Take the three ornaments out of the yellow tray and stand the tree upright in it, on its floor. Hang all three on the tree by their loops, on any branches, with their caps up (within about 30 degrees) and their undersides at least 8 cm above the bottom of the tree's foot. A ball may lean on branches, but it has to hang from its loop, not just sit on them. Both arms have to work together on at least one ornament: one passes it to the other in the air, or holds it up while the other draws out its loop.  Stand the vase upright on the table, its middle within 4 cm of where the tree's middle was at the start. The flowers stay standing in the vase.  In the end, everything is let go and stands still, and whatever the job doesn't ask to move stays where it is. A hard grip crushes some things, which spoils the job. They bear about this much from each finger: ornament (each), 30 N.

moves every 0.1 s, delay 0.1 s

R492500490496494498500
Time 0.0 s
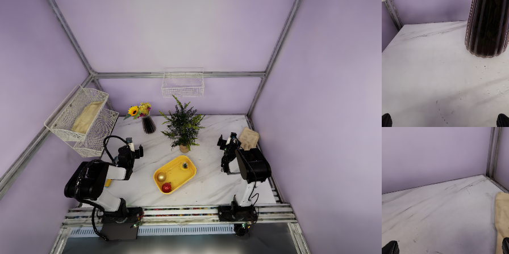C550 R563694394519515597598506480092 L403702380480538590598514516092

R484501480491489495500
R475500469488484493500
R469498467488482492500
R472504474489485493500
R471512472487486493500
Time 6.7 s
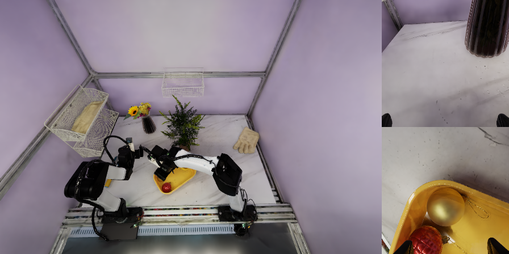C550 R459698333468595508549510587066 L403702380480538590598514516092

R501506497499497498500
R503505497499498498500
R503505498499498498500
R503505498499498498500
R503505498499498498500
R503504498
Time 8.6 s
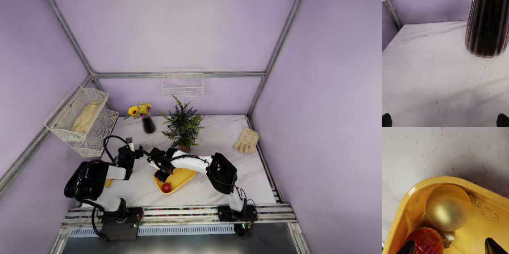C550 R460706331475597502547510588061 L403702380480538590598514516092

R493511502
R491508502500500500500
R490506503500500500500
R490507503
R494506500
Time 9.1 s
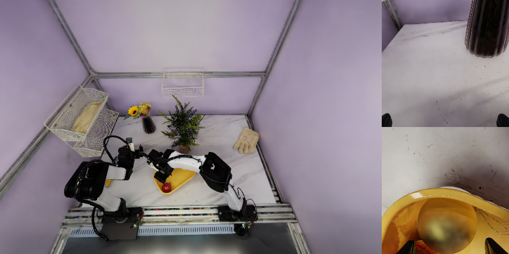C550 R458712332478598500547510588061 L403702380480538590598514516092

R496506499500499500500
R495505500
R494508500500499500500
R494509500500499499500
R493508500
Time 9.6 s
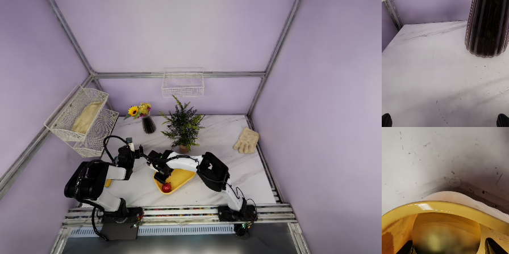C550 R458715331480598499547510588061 L403702380480538590598514516092

R494504500
R495500500
R495498501
R495497501501500501495
R495498500501500501495
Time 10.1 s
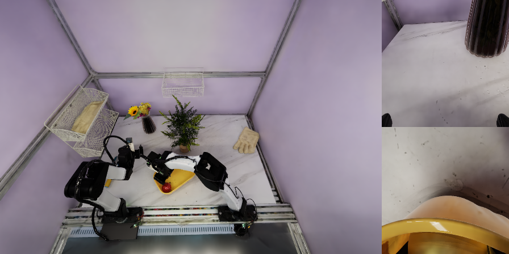C550 R457717331481598498547510588059 L403702380480538590598514516092

R496498500501500501494
R499500500500500500494
R500500501500500500494
R500500501500501500495
R500500501500501500507
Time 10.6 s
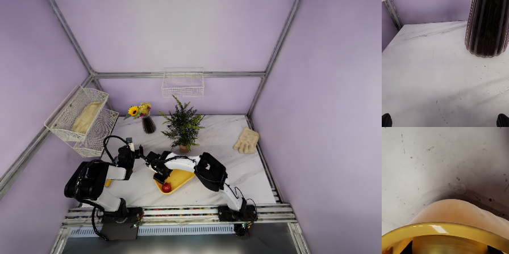C550 R456717331480598499546510588056 L403702380480538590598514516092

hold
hold
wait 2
R502489501501500502500 L509498494495506500500
R503479501502500504500 L518497488490512501500
R505465501504500507500 L525494483486517501500
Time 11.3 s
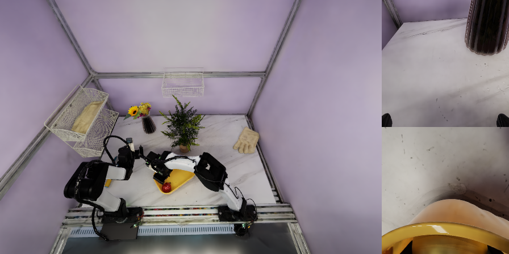C550 R456717331480598499546510588056 L404702378482541589598515513092

R508452501505500509500 L530495480483520501500
R518445502508497508500 L530502480481520501500
R527447503510494505500 L529507480481519501500
R536456503511492500500 L526509479482517501500
R543465502511491495500 L526506479483516500500
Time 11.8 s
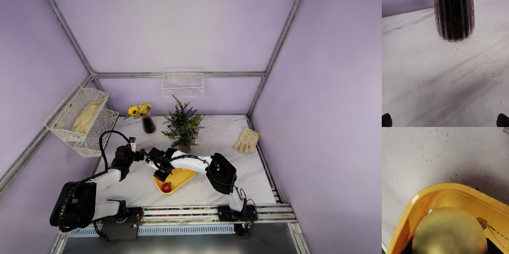C550 R460700331471596506542507590056 L413700372500556583598515490092

R547470500511490492500 L525500480485516499500
R550471498512489491500 L525496481487515499500
R540478498509492493500 L519496486490512499500
R541478498509491492500 L520496484490512499492
R543479498510491490500 L522495483489513499492
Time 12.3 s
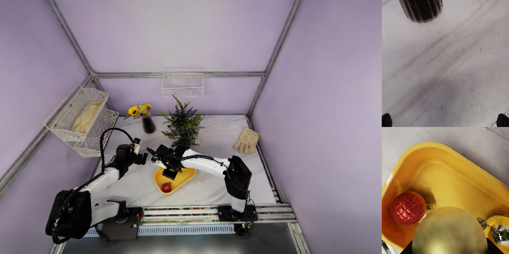C550 R472691332476596514532494594056 L420701366512569572596511474089

R549480496510490488500 L524491482489514498495
R553477495511489486500 L527488480489515497495
R554476495512488485500 L528489476487516497500
R549480495511489486500 L526491476488515498500
R552482495511489484500 L528490474487516497500
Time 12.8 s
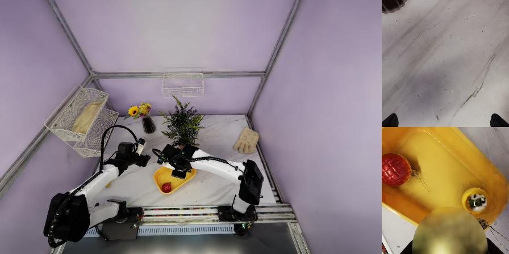C550 R485683331486596523521480596056 L427699361523577560591505459081

R553482495511488482500 L530490471485517497500
R546485495509490484500 L526490475488515497500
R546483495510489483500 L529490472486516497491
R549483496511488482500 L531494466484517497491
R542487496509490484500 L526495472486514498495
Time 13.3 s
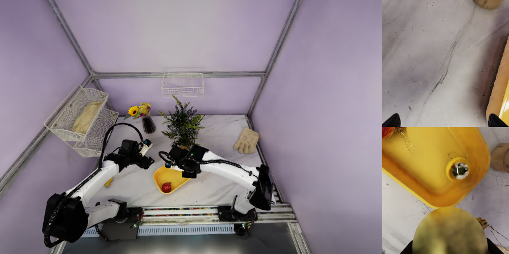C550 R499677331497594534505467594056 L437695353534583543582496443075

R542485497510489484500 L526494469486514498495
R542484499512488483500 L527494466484515498495
R536487499510490485500 L524494470487514498500
R537486501511489484500 L525495468486515498495
R536485504512488483500 L526497463485515499495
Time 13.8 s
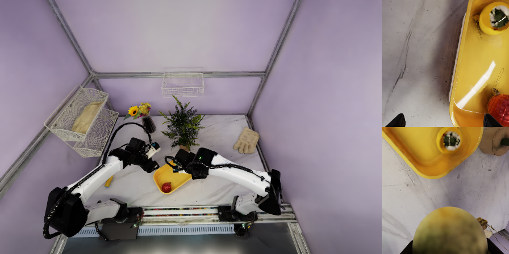C550 R509672331506589545488456589056 L448694343541588523571485431067

R532489503511490485500 L523496468487514499500
R531487505512489484500 L523499466486514499500
R529486507514488483500 L523502464484515499500
R525489506512490485500 L520502469486513499500
R522490508512489485500 L516510474485512499500
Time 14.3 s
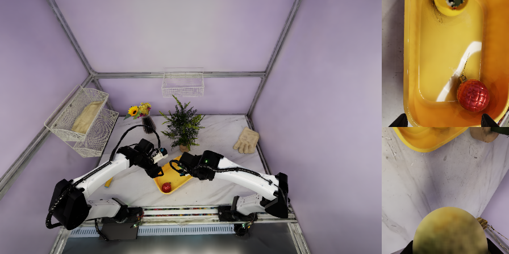C550 R518667333513580558468448579056 L458696331543590498557472423064

R519490509513490486500 L512514480485511498500
R517491509512490487500 L512516482485511498500
R514491512514489486500 L510508486490508498500
R512491516516488484500 L507498490494506497500
R510492513514490487500 L506492493497504497500
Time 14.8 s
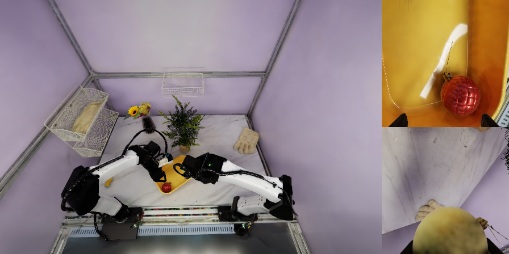C550 R521666336517571568453445569056 L460703327541590483551462423064

R507492513513491486500 L504492494498503497500
R505492512513492487500 L504493494497502498500
R505494512512492486500 L503494493497502498500
R505495508510494489500 L503494494498502498500
R505495508509494489500 L502497496
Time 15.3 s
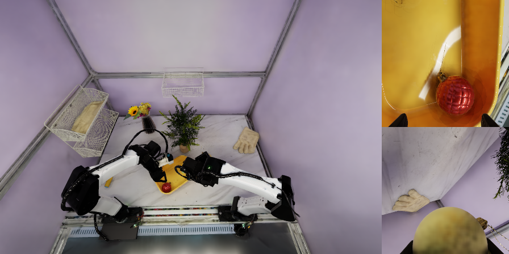C550 R521666341519559578437446556056 L461701326543588481548460422064

R505495508509495488500 L501498497
R505497509509494486500
R505497508509495487500
R505497505507497490500
R506496503505498494500
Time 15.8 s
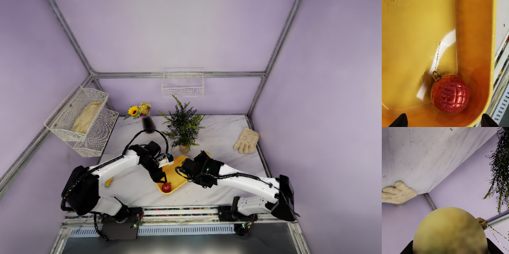C550 R520666343520552583427451548056 L461701325543588479548458423064

R506496501504499496500
R507498500504500496500
R508498500503500496500
R507498499503500497500
R505496499
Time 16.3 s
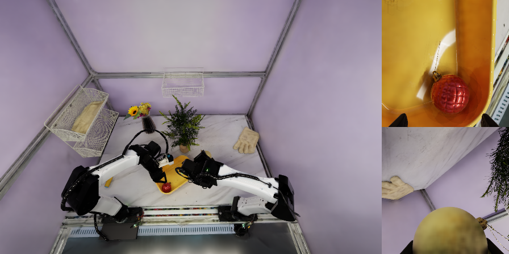C550 R521666344521549585425452546056 L461701325543588479548458422064

R503497499
R501498500
hold
hold
hold
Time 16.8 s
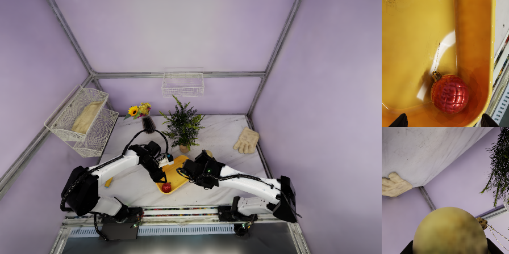C550 R522664344521547586425452545056 L462701325543588479547459422064

R497502503499501499500 L502504499499500501500
R494503506 L503507497498501502500
R492504508498502498500 L505510496496501504500
R490504509498503498500 L505514495495501505500
R490502510498503498500 L504519494493501506500
R491501510499503499500 L502522493492501507500
R493501510499503499500 L502523492492502508500
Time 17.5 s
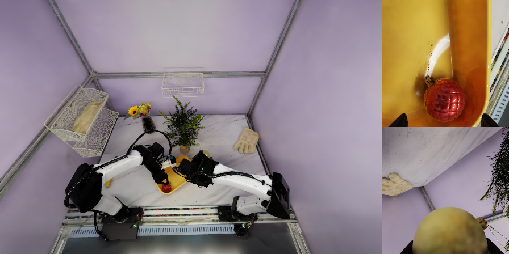C550 R519667346525548584423457547056 L464704323540588474545457422064

R492501510499503499500 L503524492492502508500
R490502512 L503524492492503508500
R489504513 L501524492492502508500
R492503510 L499518494494501507500
R491503511 L499517494494501507500
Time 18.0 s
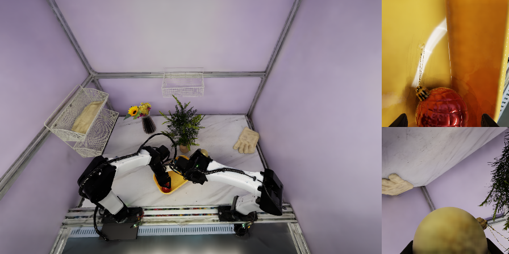C550 R517670349527548583423459549056 L467711320533588465543453423064

R491503511 L499516494494501507500
R491504511 L498517493494501507500
R492503509 L496515493494500507500
R492503508 L495511495496500505500
R492503509 L495509497497499505500
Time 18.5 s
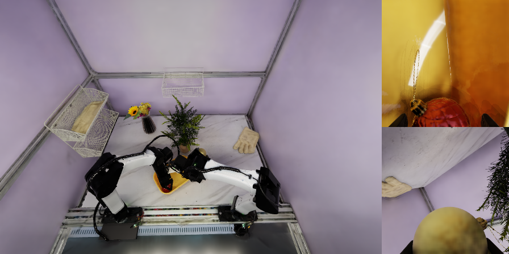C550 R515671351527548584423458549056 L468714319529587461543452424064

R492505510 L495508497497499504500
R491505510 L495508497497499504500
R492504508 L495508497497499504500
R494502506 L495507497497499504495
R495500505 L496504498498499503495
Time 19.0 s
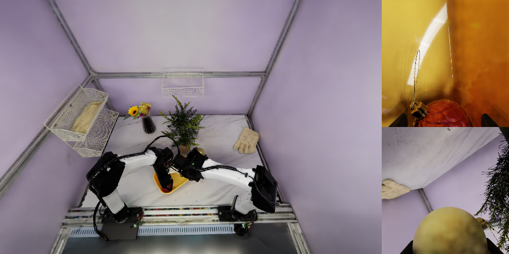C550 R513673353527548584423458549056 L468715318528587460544451425062

R496500504 L497502498499499502494
R497500504 L497500499499500502494
R497500504 L497500498499500501494
R497500504 L498500498499500501494
R497500502 L498500499500500501495
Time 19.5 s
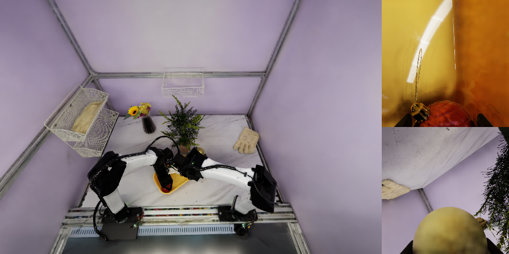C550 R513673354528547583424458549056 L467716318527587459545451425055

R498501500 L498500499500500501495
L499500499500500500507
hold
hold
hold
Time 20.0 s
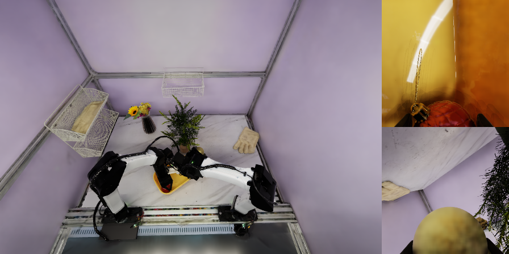C550 R512673354527548583424458550056 L467716318526587459545451425055

hold
hold
R500500500500500500514
R500500500500500499511
R500500500500500499506
hold
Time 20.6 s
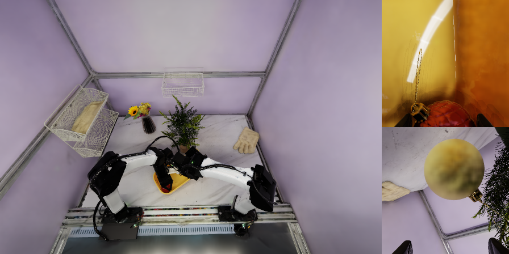C550 R512673354527549583424458550067 L467716318526587459545451425055

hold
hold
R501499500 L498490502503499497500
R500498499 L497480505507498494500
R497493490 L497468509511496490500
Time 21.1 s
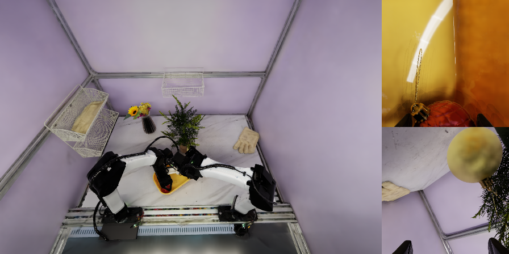C550 R512673354527549583424458550067 L466715317527588460545452425055

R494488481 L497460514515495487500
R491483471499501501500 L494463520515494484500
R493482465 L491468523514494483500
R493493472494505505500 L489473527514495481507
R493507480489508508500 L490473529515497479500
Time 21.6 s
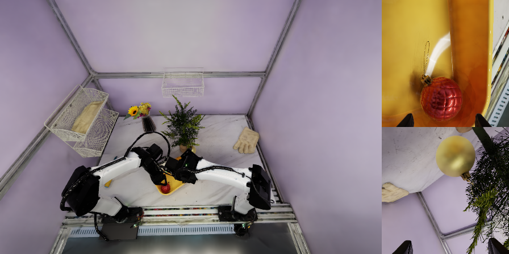C550 R506667346524550583424456548067 L461702322543588478546458421052

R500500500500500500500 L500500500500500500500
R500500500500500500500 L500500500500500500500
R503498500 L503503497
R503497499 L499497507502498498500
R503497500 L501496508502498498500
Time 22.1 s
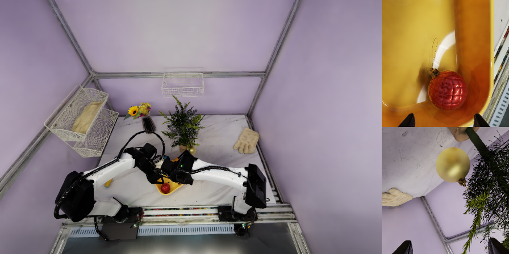C550 R503667344523554581427455551067 L458701323547586481546458422050

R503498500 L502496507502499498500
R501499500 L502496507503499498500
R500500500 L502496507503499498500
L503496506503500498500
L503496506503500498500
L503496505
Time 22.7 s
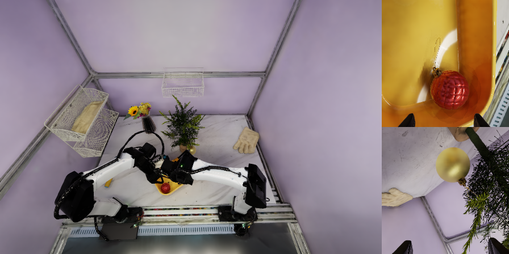C550 R503667344523554581427455551067 L458701324547586482547458422050

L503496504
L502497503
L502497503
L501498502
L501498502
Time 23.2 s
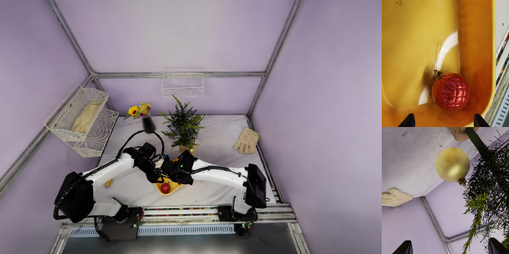C550 R503667344523554581427455551067 L458701325548586483546459421050

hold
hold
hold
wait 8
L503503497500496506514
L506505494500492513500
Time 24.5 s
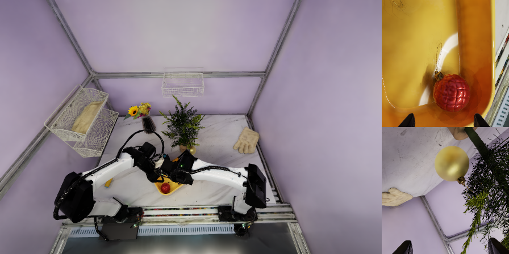C550 R503667344523553581427454551067 L458700325548586484547459422056

L508507493500488518500
L508507494501486521495
R511492495498497504500 L504509497501483522500
R522484489497494508500 L501511497500482523504
R525480487497493510500 L497512497500484520500
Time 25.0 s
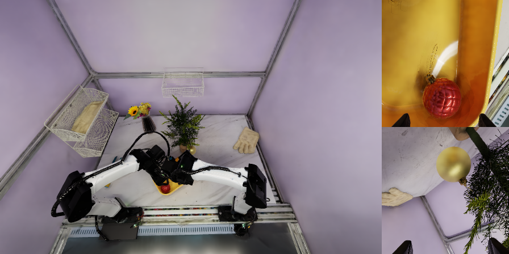C550 R504668344523554581426455551067 L464701322534593488559469425060

R526471486496493512500 L495515496499486520500
R524472487495493510500 L495517496498488520500
R516485490495494505500 L495515497498491516500
R499497490497496498500 L493518496497494514500
R484505491499497493500 L491519496497496512500
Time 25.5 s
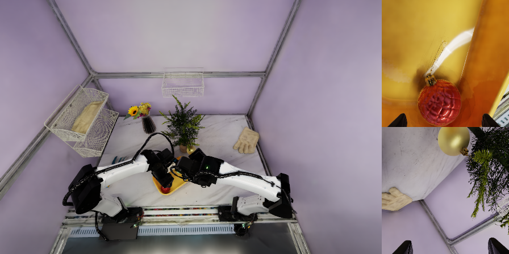C550 R515657340512557582430447547067 L465705320517598488572480434065

R480507493500499493500 L493518495497498511500
R487499496 L494519495496499511500
R497490498502501502500 L495518495497500510500
R501487499502501503500 L495518495497500510500
R500488499501500503500 L495514496498500508500
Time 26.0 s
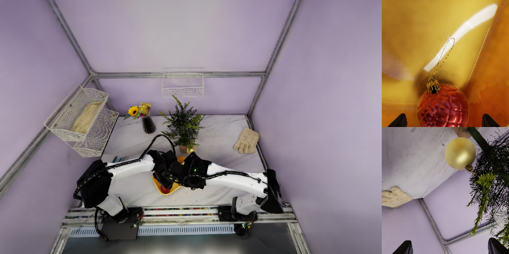C550 R509662339516556581425453547067 L465711319508598483574482435065

R500490499501500503500 L495512496498500507500
R499490498501500503500 L495512497499500507500
R499492498 L495513497498500508500
R500494499 L495514496498500508500
R501497499 L496514496498500508500
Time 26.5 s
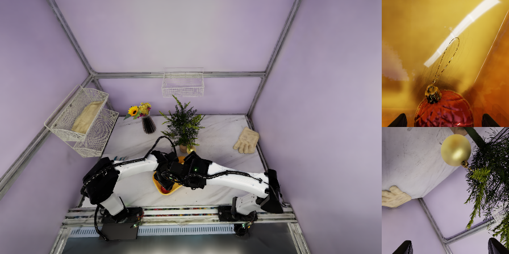C550 R509660338515556581426452547067 L464714319505598480574483435065

R501498500 L495511496499500507500
R501498500 L495509497500500506500
L495506497500500505500
L495506497500500505495
L495506497500500505495
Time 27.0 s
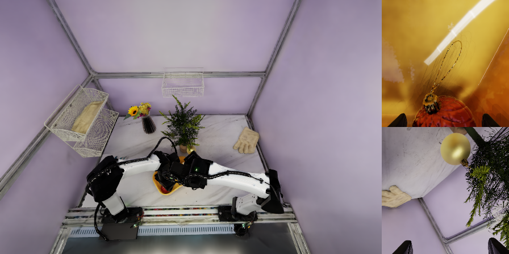C550 R509659338514556582426451547067 L464716318503598478574483435064

L495506497500500505494
L495505498500500505494
L496503499500499504494
L496501499500499503494
L497501498500500502495
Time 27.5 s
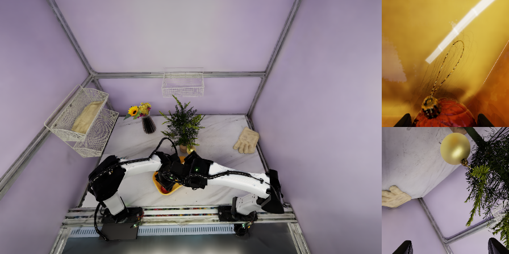C550 R509659338514556582426451547067 L464717318500598478575485435056

L497501498500500502495
L497501498500500501507
L497501498
L497501498
L497501498
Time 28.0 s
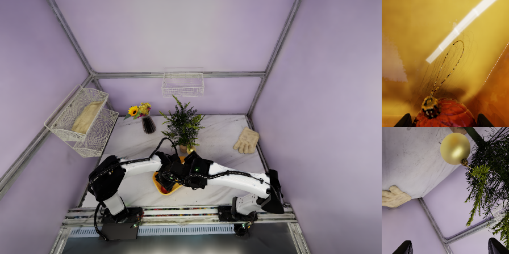C550 R509659338514556582426451547067 L464717318500598478575486436056

L497501498
L497501499
L497501498
L497501499
L498490500502500497500
L498480501505499493500
L499467504510499488500
L504456509513499484500
L503457517517501482500
L499463523518502482500
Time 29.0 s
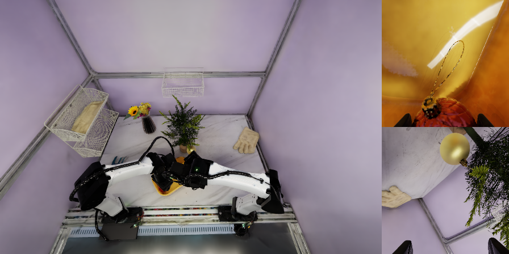C550 R509659338514556582427451547067 L462707318510599490574485434056

L494470530520503483500
L494469536522505483500
L495466542525506482500
L494462547527507481500
L492458551528507482500
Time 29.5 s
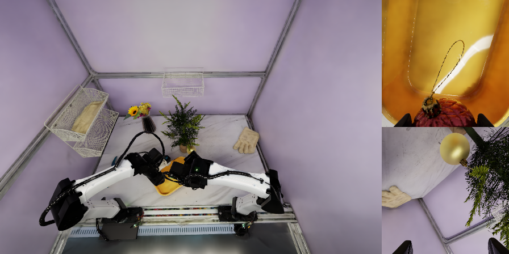C550 R509659338514556582427451547067 L455698327526596511572489431056

L491455555528508482500
L490451559529509482500
L490447561529510481500
L490441563531510481500
L492434566533510481500
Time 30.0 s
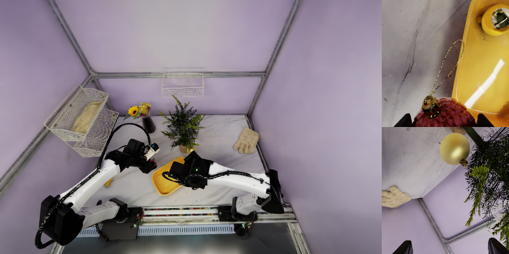C550 R509659338514556582427451547067 L443688346538586534572495431056

L502441551529510485500
L502441552530509485500
L498440555530508485500
L493434565533506483500
L498440553530506487500
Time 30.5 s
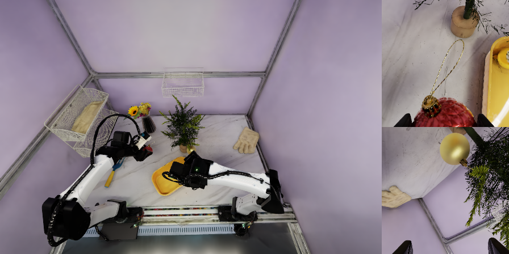C550 R509659338514556582427451547067 L437677363550570551572500430056

L501437552532507488500
L504434554534507488500
L503440547530505490500
L504437550532505490500
L509436549532505490500
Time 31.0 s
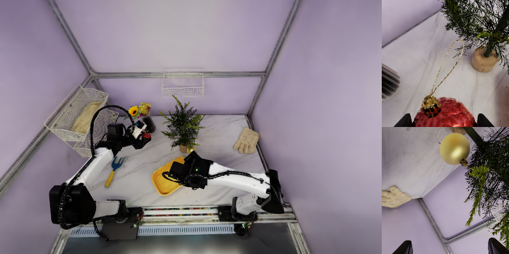C550 R509659338514556582427451547067 L436668378557553563571507430056

L511435552533504489500
L512438548532503490500
L511442534527503492500
L511444529526503494500
L514446525525504495500
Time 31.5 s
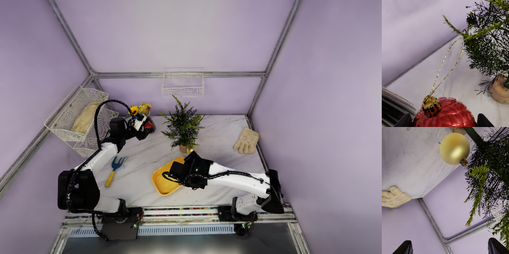C550 R509659338514556582427451547067 L438662392560535572572514432056

L514451524524504496500
L512456522522503496500
L509457519520503497500
L508456517520502497500
L507456516519502497500
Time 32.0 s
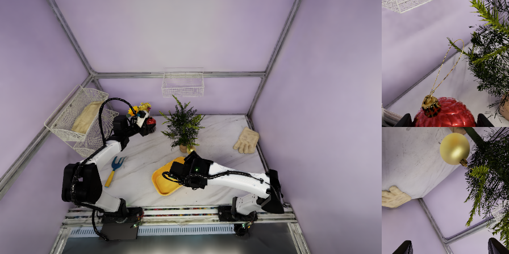C550 R509659338514556582427451547067 L441659398562527574572519433056

L507458515519502497500
L507459515518502497500
L506461514517502498500
L505461511516502498500
L504461508515502498500
